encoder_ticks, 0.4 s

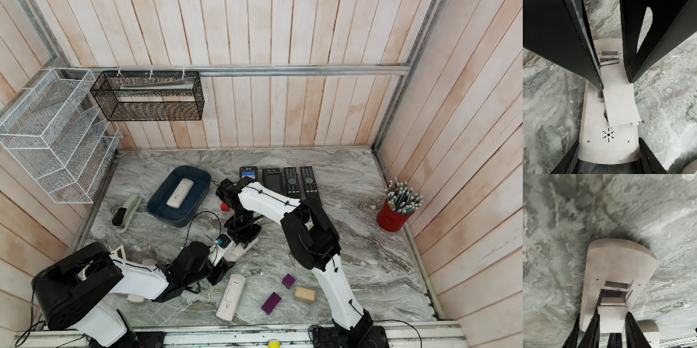R joints 42 127 102 -69 -11 77, 280 -4 39, -19 10 -98, -57 -82 2, 24. L joints -47 92 21 33 -1 -1, 240 45 13, 53 -57 -63, -73 -68 0, 48. Camera -138 -68 891, 64 -1 -77, -2 -100 -1
2530,3494,3213,1261,1919,2919,24,1510,3097,2287,2419,2038,2038,48

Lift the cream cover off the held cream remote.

2510,3390,3138,1247,1918,2965,20,1510,3097,2286,2419,2038,2038,41
